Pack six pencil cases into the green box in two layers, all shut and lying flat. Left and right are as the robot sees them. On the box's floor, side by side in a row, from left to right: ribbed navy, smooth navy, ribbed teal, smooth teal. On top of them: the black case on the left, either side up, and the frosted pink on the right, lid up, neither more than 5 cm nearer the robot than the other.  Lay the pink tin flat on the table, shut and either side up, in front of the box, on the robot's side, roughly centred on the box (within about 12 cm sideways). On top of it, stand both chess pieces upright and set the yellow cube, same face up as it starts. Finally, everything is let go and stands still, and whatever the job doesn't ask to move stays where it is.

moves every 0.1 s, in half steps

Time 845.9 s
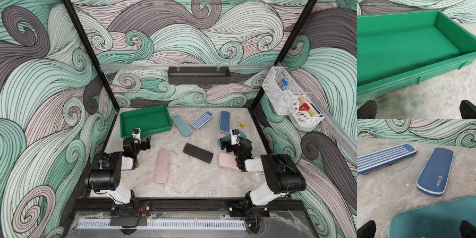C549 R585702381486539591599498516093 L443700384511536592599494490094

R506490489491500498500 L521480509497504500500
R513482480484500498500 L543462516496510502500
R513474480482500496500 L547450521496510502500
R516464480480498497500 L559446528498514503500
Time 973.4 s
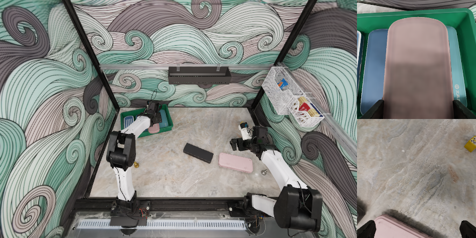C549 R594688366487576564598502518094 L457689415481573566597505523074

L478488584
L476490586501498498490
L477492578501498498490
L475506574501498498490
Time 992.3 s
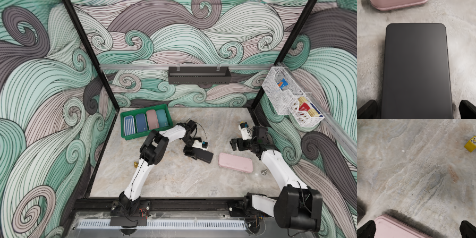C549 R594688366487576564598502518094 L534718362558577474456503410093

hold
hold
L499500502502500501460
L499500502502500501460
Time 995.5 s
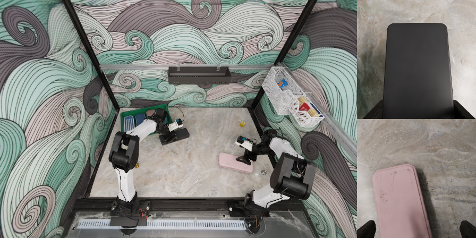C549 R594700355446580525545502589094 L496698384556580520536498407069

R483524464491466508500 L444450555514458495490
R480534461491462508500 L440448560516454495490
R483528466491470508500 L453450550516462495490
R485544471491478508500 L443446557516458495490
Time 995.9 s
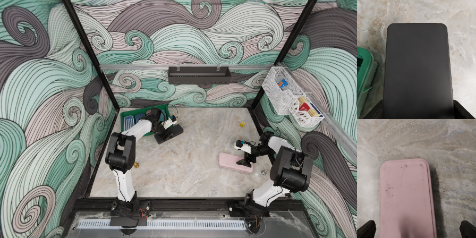C549 R593705352441580515530504595094 L487698389550581531555499416069

R488554473493484505500 L436444562516454495490
R487548475491490505500 L449446552515462497490
R487536475491492505500 L440446554517458498490
R491514483492496504500 L434446558517454498490
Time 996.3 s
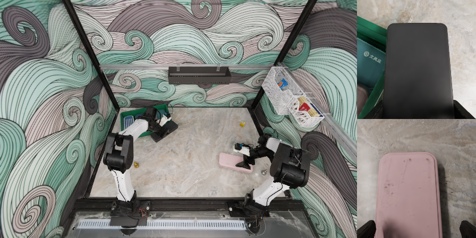C549 R593711351441580513526503597094 L478697395543581540569499427069

R491506483492496507500 L451446550517462498490
R489506479489498507500 L438444556517456498490
R489506479489498507500 L432442561517452498490
R489504479489498507500 L445440554520462498490
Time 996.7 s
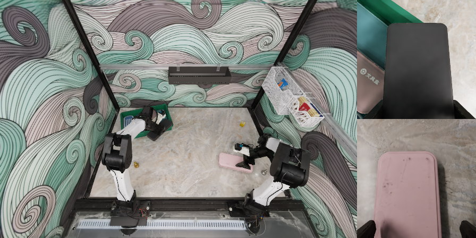C549 R593711351441580512525503597094 L470697399533582546581500442069

R490502480491500505500 L436438562520456498490
R491502483492500504500 L430434570521452499490
R493500489495500503500 L445436564521460499490
R497498498 L436436572521456499490
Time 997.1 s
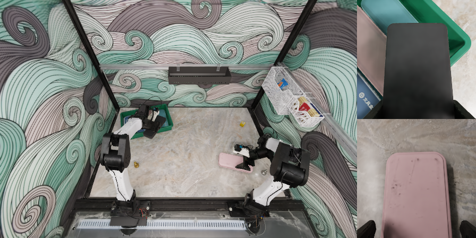C549 R592712349439579509524508597094 L461695404524582552590501457069

L428444573518452499490
L444450563518460499490
L432458564516456500490
L425462563513452500490
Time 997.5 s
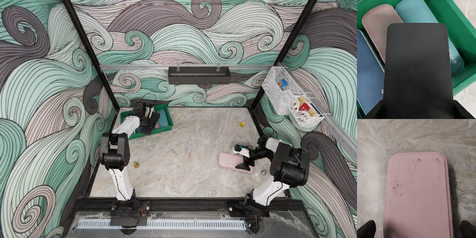C549 R592712349439579509524508597094 L454693410513581558597502474069

L439460559514460501490
L430460557514456501490
R500498503 L424462555512452501490
R500498503 L417466564512446501490
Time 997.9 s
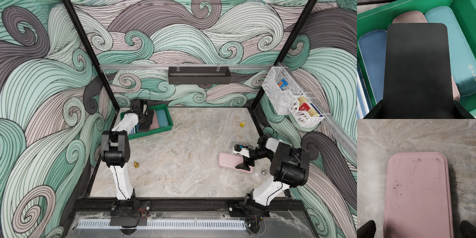C549 R592712349439579509524508597094 L445692417502580560600503493069

L407472567512442501490
L411486555512444501490
L423494547512450501490
L436496539510458503490
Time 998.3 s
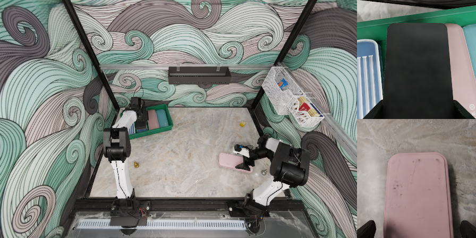C549 R592712349439579509524508597094 L434695423488581558599504515069

L452484536513470503490
L464480530513478503490
L472480526516484502490
L476484527516486502490
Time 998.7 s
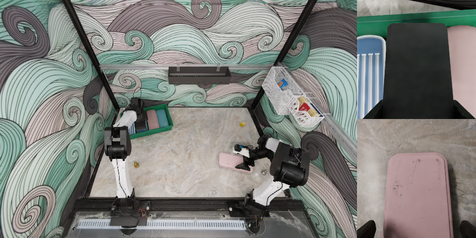C549 R592712349439578509524508597094 L432698424484581557597504522069

L478488528515488504490
L479496524513488503490
L478500521510488503490
L480500520510490503490
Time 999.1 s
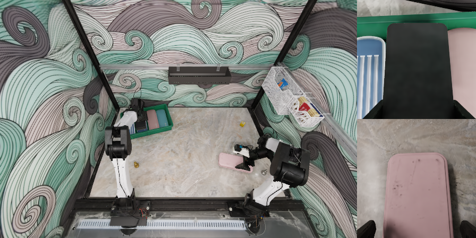C549 R592712349439578509524508597094 L431700425483580557597504524069

L480498520512490504490
L478492518513490503490
L478488518513490503490
L480482520513490503490
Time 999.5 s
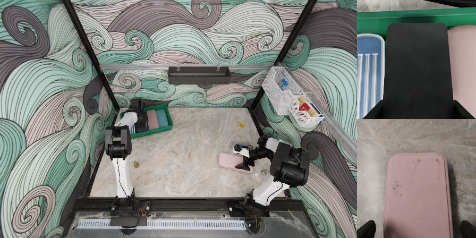C549 R592712349439578509524508597094 L431701425483580557597504524069

L480480520513490503490
L481480518512492504490
L481482518510492503490
L483484515510492503490
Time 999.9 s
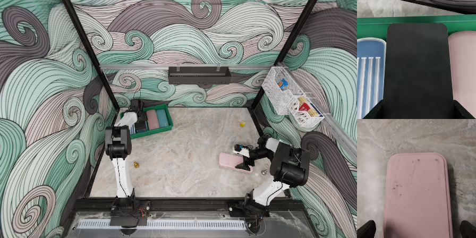C549 R592712349439579509524508597094 L430700427481579559596504526069

L489486511506494502490
L495490509
L499494504
L502494504
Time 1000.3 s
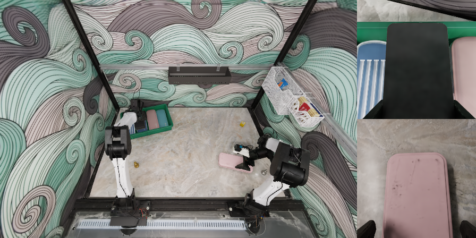C549 R592712349439579509524508597094 L428700427479578559596504529069

L502492504
L502492504
L502494504
L503496502
hold
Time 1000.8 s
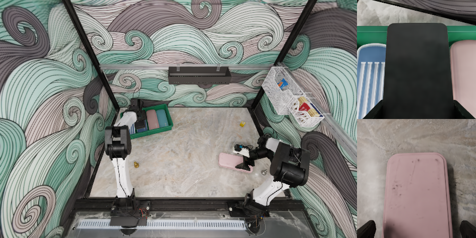C549 R592712349439579509524508597094 L428699428479577560596504529069

hold
L502502497
L502502497
L502502497
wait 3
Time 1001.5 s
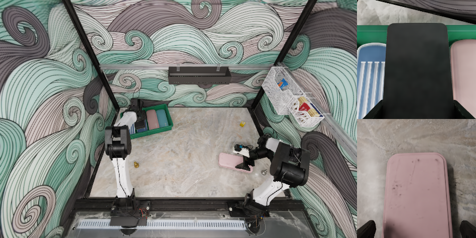C549 R592712349439579509524508597094 L428699428479577560596504529069

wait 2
R498512496495500503500 L502518501
R496524492488500506500 L506536502
R496524492488500506500 L504538501
R494530488485500506500 L503548500500502500490
R494528485485500506500 L502548497
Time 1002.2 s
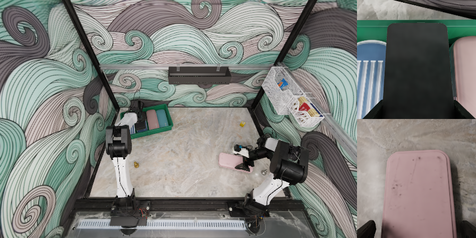C549 R591714348438578507524511596094 L428702428479577560596504529069

R494528485484500508500 L504546498
R494526485487500507500 L504538498
R496524489495500503500 L503532500
R496520492503500500500 L504528501
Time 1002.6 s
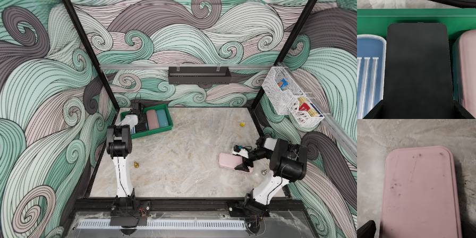C549 R591717348436577504524514596094 L428707428479577560596504529069

R496522492510498497500 L503528500
R496520489508498499500 L504528498
R499516494516498495500 L504526495
R501516498523498493500 L504520495
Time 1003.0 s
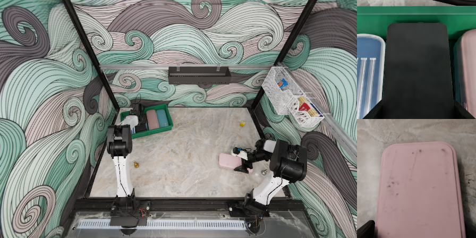C549 R591719347438578508524509597094 L428709428479577560596504529069

R501514498519498492500 L504516495
R502510501514498495500 L504516495
R502508501507500498500 L504516495
R498506496 L504514495
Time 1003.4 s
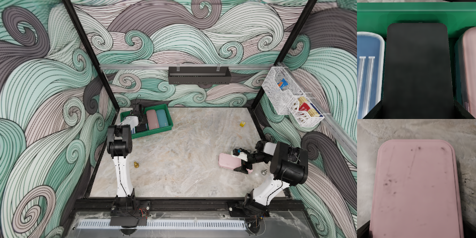C549 R592720348440579513524502597094 L428710428479577560596504529069

R496506492 L502508497
R496504492 L503502500
R496504492
R498502496
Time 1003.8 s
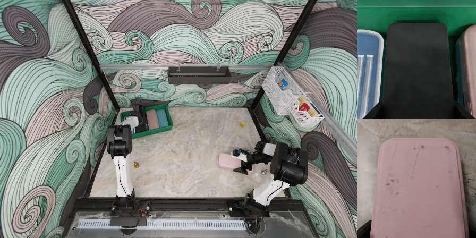C549 R591720347440579514524502597094 L428711428479577560596504529069

hold
hold
hold
hold
R500500497500498500460 L500500500498502499514
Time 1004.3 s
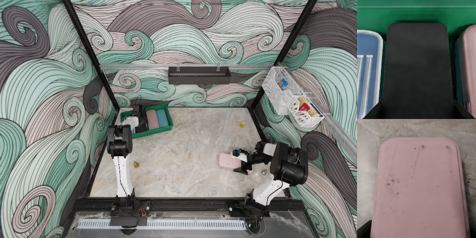C549 R591720347440579514524501597094 L429711428479577560596504528069

R500500497500498500460 L500500500498502499510
R500500497500500500460 L500500500501502498509
R500500497500500500460
R501500498500500500460
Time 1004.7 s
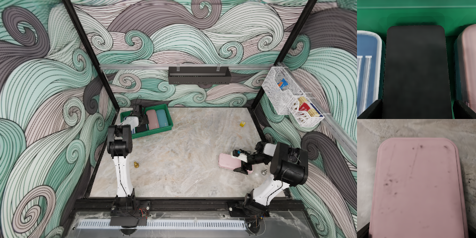C549 R591720347440579514524501597089 L429711428479577561596504528079

hold
R499470502 L498472499500498500500
R499438502 L498444499
R469410507 L496406489
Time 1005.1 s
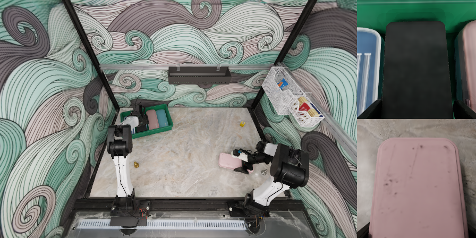C549 R591716347440579515524500597089 L429711427480578559596504527079

R440394512 L495364484
R413418508493500502490 L496354466504496501500
R405444505488504506490 L495358451507496501500
R411466507487510507490 L495382438506496499500
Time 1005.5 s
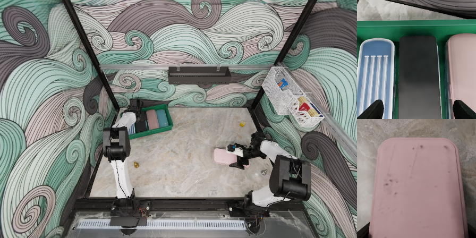C549 R579704348441580513518497598089 L429694423480577561596504527079

R441480510489514504490 L493428447
R441484517495514503490 L496456441
R433488521498512503490 L495466438496496499500
R416490523499510502490 L494460427496494499500
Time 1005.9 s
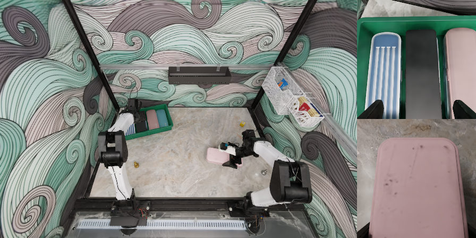C549 R570702349440579511520501598089 L429689417480578560596504527079

R439490523500510500490 L493450447
R442492528502512501490 L493452469504494498500
R437492532503514500490 L494466485504494498500
R420492534504512498490 L493482487
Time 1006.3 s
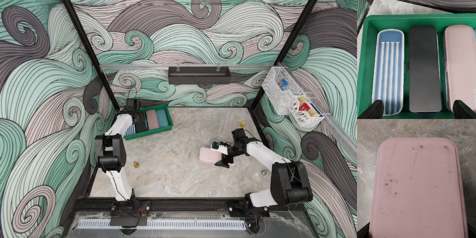C549 R556701349439579509519504598089 L429685411480578560596504527079

R438494530504510498490 L493484487
R440492537506512499490 L493484489
R434492542506514499490 L493482489
R414492545507512501490 L493482492
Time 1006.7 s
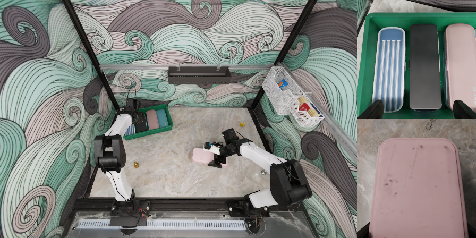C549 R546702348440580508519505598089 L429684410480578559596503529079

R430490544507510501490 L495488496
R431486550509512502490 L496496499
R424484552509512502490
R407484551510512503490 L497504500
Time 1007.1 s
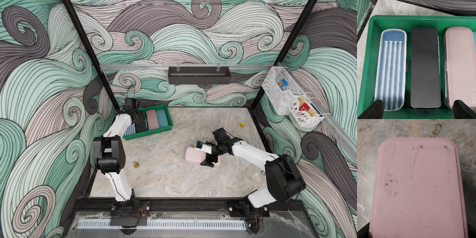C549 R536702350441581507519505598089 L429682410479577560595503530079

R424484545510510503490 L499504502
R426484546509512505490 L499504502
R419484548509512505490 L499504502
R402484551511510506490 L499504502
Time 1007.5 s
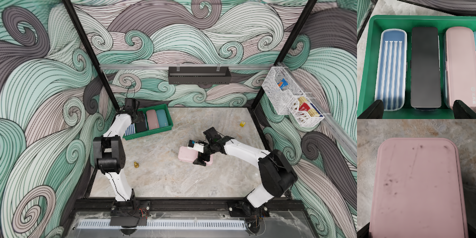C549 R525701352442581507519505598089 L429682410479577560595503530079

R418484543511508506490 L499504502
R420482544511510506490
R416482546511512506490 L500504500
R397482547511510506490
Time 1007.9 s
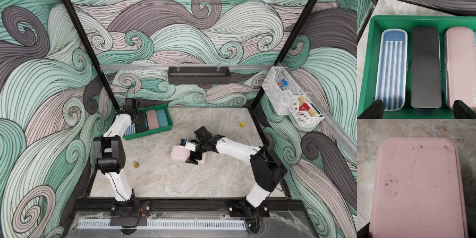C549 R514701353442581507519505598089 L428682410479577560595503530079

R416484539511508506490 L502504501
R416484539511510506490
R414484542511512506490
R396484546511510506490
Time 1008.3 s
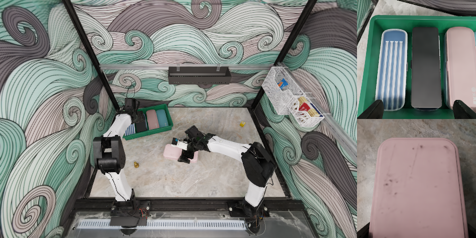C549 R503700356442581508519504598089 L428682410479577560595503530079

R416486536508508506490
R419488533506510505490
R417490532506510505490
R399488535508510503490
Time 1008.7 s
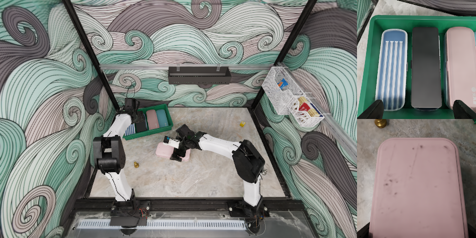C549 R491699358441581509519503598089 L428682410479577560595503530079

R418492527506508505490
R420494524505508504490
R418496527505510504490
R403496533508510503490
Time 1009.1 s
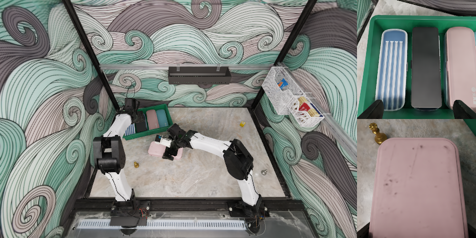C549 R480699360441580509519503598089 L428682410479577560595503530079

R392500528506508505490
R394504522505508504490
R403506523503508502490
R409516525503510502490
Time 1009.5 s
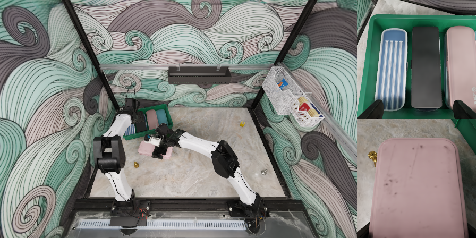C549 R465699362440580509518502598089 L428683410479578559595503530079

R410526524504510501490
R424530519504510501490
R443552514504508501490
R466564511503508500490
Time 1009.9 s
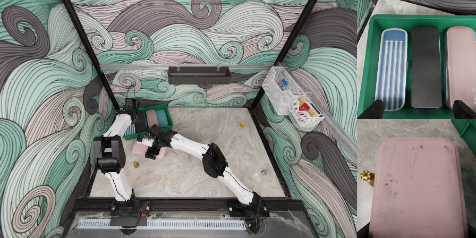C549 R456704363441581509518503598089 L428683410479578559595503530079

R473564515503508502490
R475546519506508505490
R474540517507508508490
R472536519508508509490
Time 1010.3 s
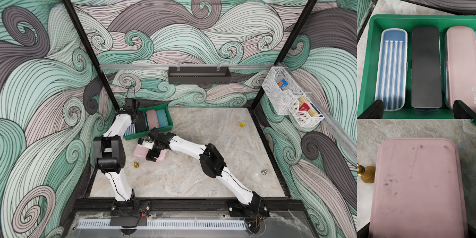C549 R456711362443582508519504598089 L428683410479578559595503530079

R472538519510508510490
R472538519508508509490
R474530517508508509490
R472524519508508509490
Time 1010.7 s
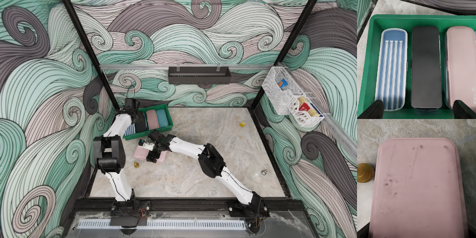C549 R456715363443582508519504598089 L428683410479578559595503530079

R474522517508508509490
R474526517508508509490
R475532516507508508490
R476532514508506506490
